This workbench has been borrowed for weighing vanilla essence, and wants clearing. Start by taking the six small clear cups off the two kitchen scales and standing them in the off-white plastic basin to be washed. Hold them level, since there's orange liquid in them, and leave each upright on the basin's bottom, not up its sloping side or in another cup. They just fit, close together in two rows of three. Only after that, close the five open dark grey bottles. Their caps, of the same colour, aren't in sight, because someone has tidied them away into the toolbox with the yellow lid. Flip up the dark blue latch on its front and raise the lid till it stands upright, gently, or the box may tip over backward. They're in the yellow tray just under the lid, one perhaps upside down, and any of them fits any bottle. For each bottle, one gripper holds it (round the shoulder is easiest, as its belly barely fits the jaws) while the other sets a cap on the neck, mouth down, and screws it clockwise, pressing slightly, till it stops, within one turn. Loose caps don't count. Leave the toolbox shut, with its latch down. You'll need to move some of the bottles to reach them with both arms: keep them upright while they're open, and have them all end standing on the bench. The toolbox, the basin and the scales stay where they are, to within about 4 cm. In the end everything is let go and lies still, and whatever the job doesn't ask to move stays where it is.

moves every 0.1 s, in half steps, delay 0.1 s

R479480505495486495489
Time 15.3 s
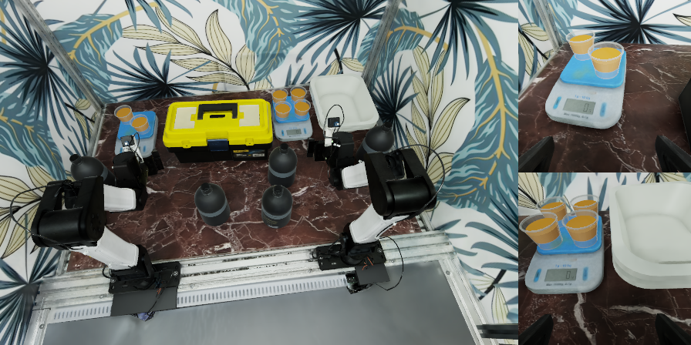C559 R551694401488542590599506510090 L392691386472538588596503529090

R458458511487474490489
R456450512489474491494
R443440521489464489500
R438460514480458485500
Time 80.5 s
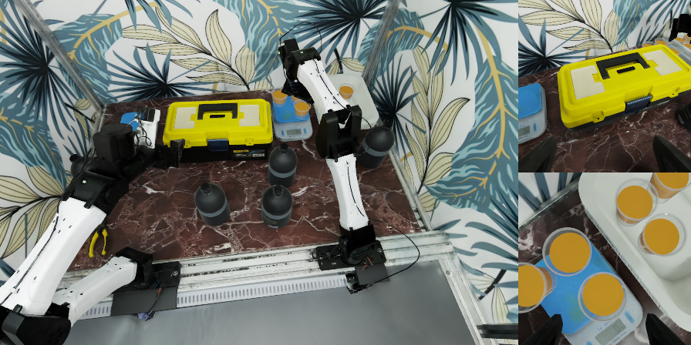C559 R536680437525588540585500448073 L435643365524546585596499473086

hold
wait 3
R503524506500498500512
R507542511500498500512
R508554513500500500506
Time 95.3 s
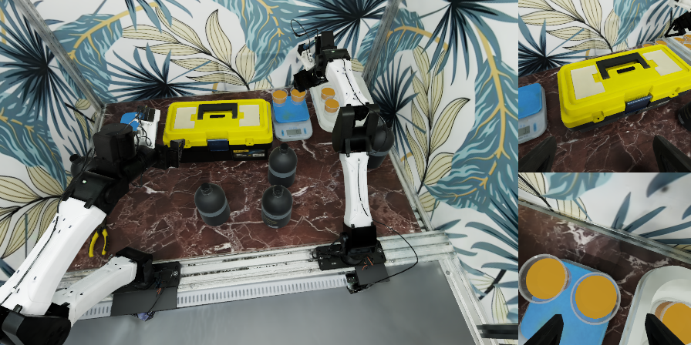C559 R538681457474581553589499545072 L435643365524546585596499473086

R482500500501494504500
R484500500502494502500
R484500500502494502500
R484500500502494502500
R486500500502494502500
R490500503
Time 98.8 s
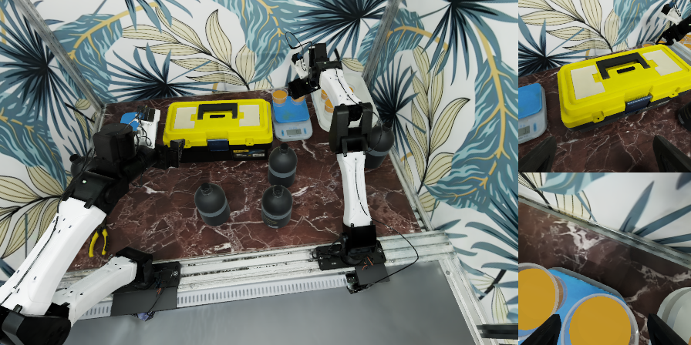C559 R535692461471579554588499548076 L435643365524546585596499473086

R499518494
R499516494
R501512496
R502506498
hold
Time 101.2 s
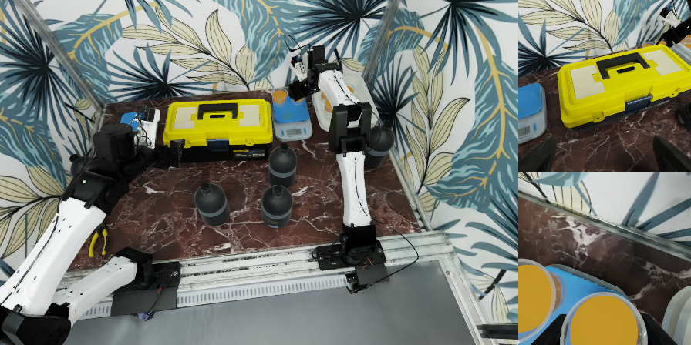C559 R534695460472580553588499547063 L435643365524546585596499473086

R498426498500500500506
R499400490
R501398476502504500500
R504454438494508499500
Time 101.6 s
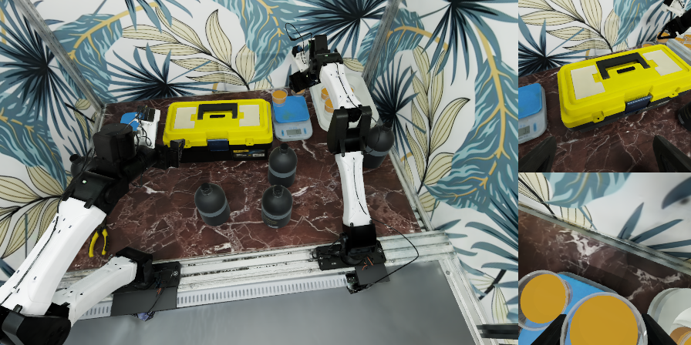C559 R534682461472578556588499547063 L435643365524546585596499473086

R505488412492514499500
R504482406502516500500
R495440463524512501500
R500420484534514502500
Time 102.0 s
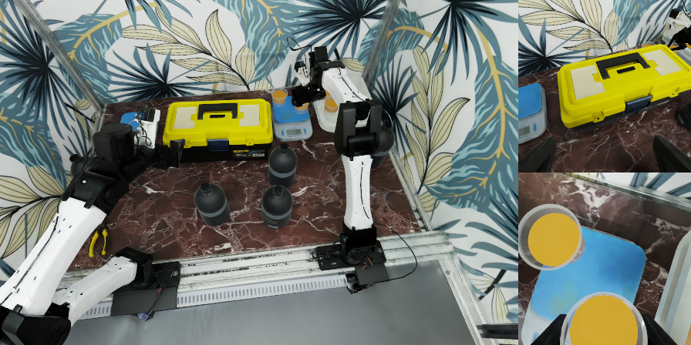C559 R536691443476587543591505541063 L435643365524546585596499473086

R511422477532518502500
R523438449522520501500
R545406462520518499500
R565372482522514499500
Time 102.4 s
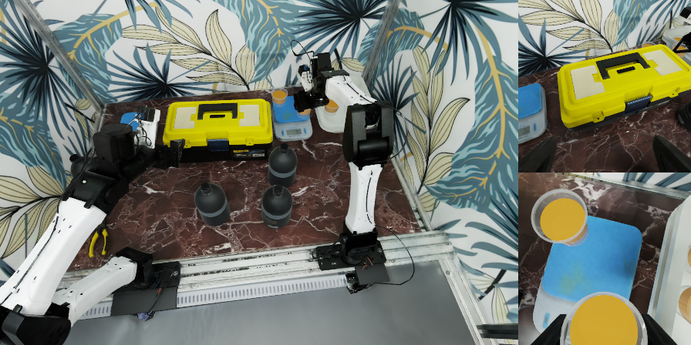C559 R538687435479585549594503535063 L435643365524546585596499473086

R582348505520512499500
R598342507514510498500
R596368503512508498500
R587410485506504499500
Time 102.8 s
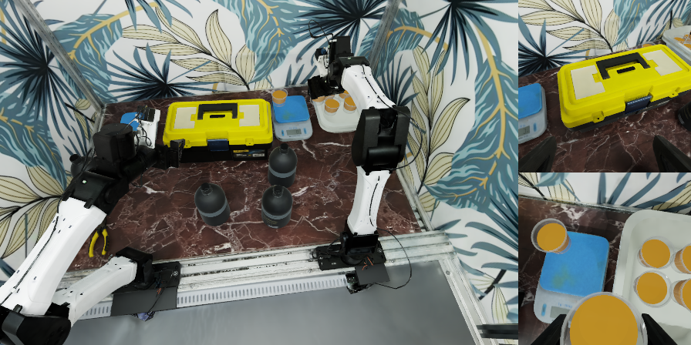C559 R553664437484579559597500525063 L435643365524546585596499473086

R568458473
R553498469498500500500
R540516473504502499500
R530534474508504499500
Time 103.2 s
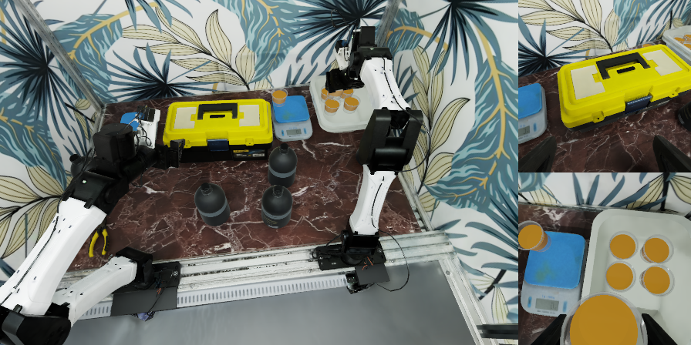C559 R563666434486582555598502522063 L435643365524546585596499473086

R522516485512502498500
R520498501520502499500
R519482511525502497500
R517482506523502497500
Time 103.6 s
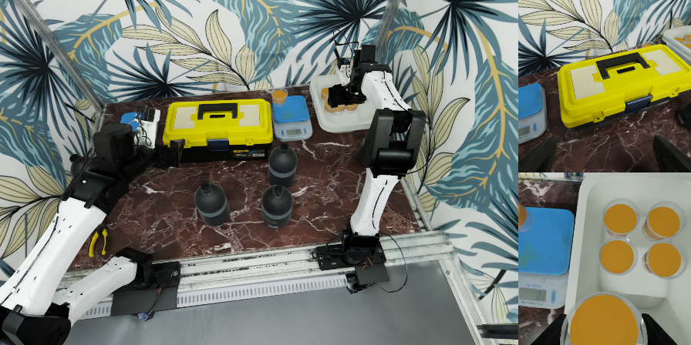C559 R566677428488585551598503519063 L435643365524546585596499473086

R515480508521502497500
R513480508518502498500
R513478506518502498500
R513476506518502498500
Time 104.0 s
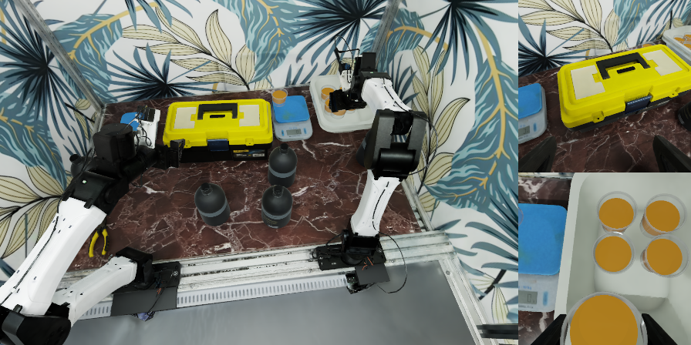C559 R568682428489584553598502518063 L435643365524546585596499473086

R512474504516502498500
R511472506516502498500
R511472506516502498500
R509470505516502498500
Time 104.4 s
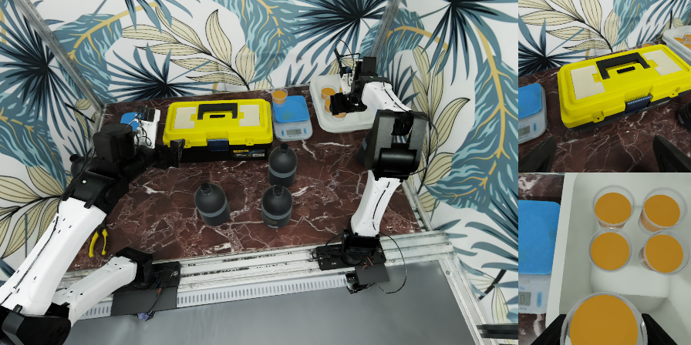C559 R569684427489584554599502517063 L435643365524546585596499473086

R507466505516500498500
R505462507514500498500
R505460507514500498500
R505458507514500498500
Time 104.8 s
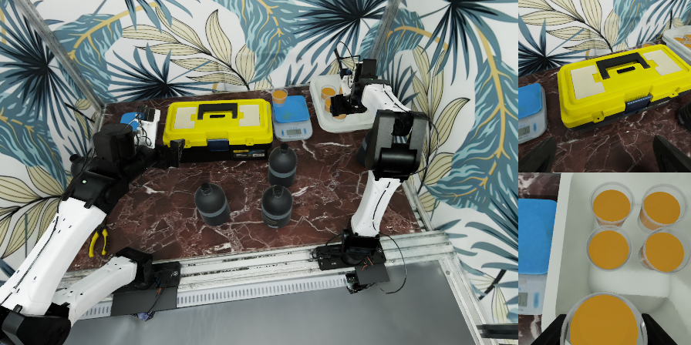C559 R569685427489584554599502516063 L435643365524546585596499473086

R505458507514500498500
R505464505512500498500
R503478504508500499500
hold
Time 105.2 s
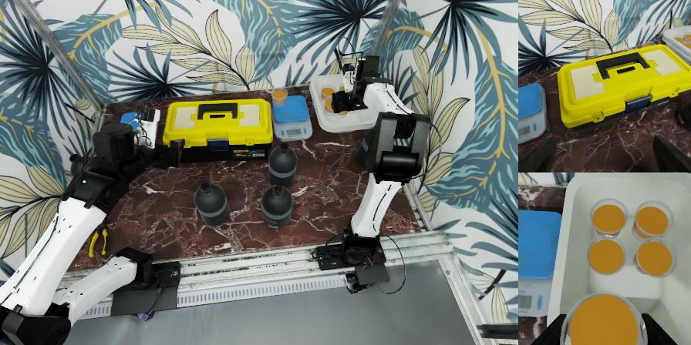C559 R570678428490580560599500516063 L435643365524546585596499473086

R500510498
R500512498
R500508498
R500506500
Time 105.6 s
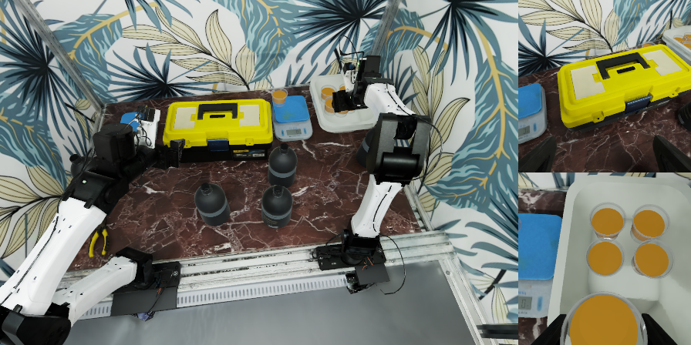C559 R570679428490580560599500516063 L435643365524546585596499473086

R498506500
R498506500
R498506500
R498504500
R500506500
R497532508
R494556513
R494558513
R494562513
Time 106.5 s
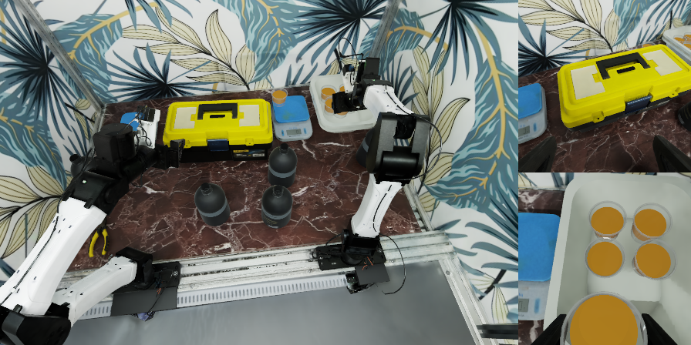C559 R570684428490580559599500516063 L435643365524546585596499473086

R496550516
R498540518
R498534516
R496532512
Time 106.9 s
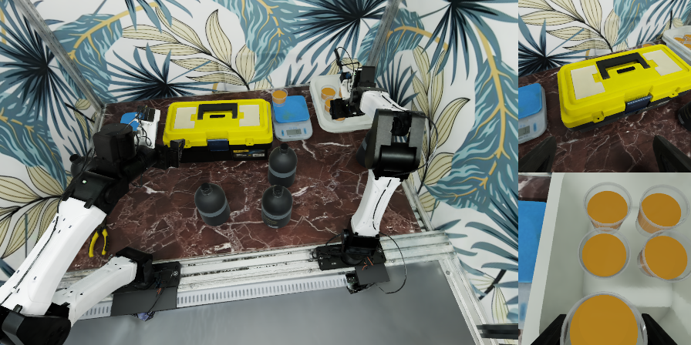C559 R570691430490580559599500516063 L435643365524546585596499473086

R497528510
R497528508
R495530507
R495530505
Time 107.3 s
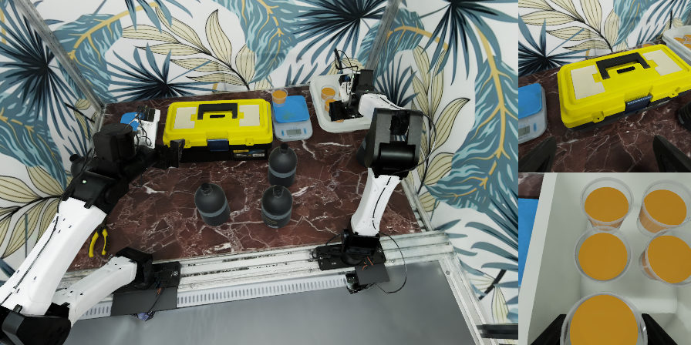C559 R570693430490580559599500516063 L435643365524546585596499473086

R495530505
R495526505
R495520505
R496516503
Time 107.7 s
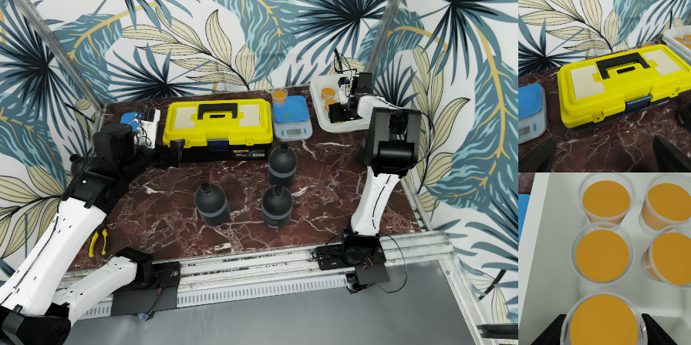C559 R570696431490580560599500516063 L435643365524546585596499473086

R496514501
R494514501
R494514499
R494514499
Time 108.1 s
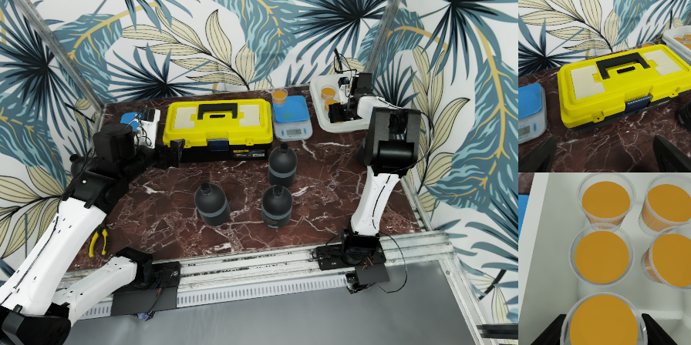C559 R570696431490579560599500516063 L435643365524546585596499473086

R494512499
R496508499
R496506499
R498506498
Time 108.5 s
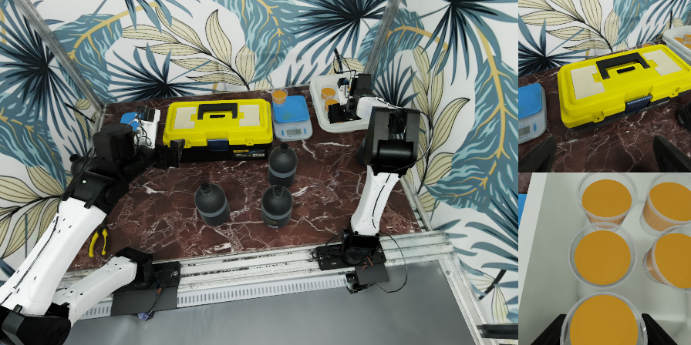C559 R570697431490579560599500516063 L435643365524546585596499473086

R498504498
R499506496
R499506496
R499504496
R501504496
R501504496
R501504496
R501504496
R501504496498498500514
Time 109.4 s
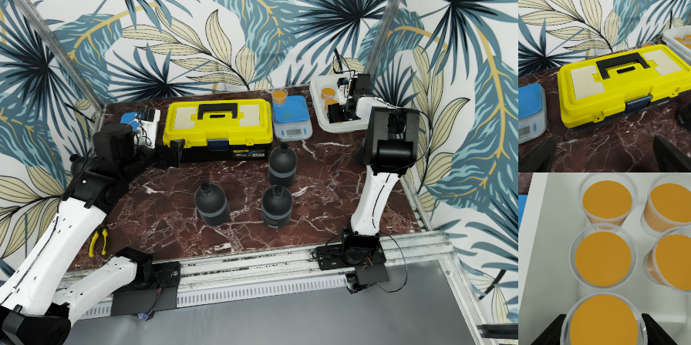C559 R570697432490579560599500516063 L435643365524546585596499473086

R501504496498498500508
R501504496
R501504496
hold
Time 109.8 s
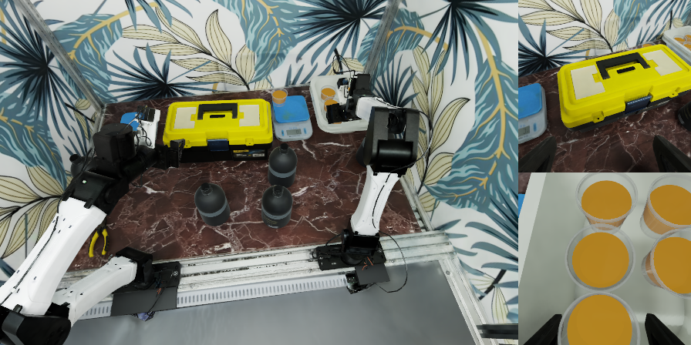C559 R570697432490579560599500516072 L435643365524546585596499473086

hold
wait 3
R503476490
R506448483
R485422488500504500500
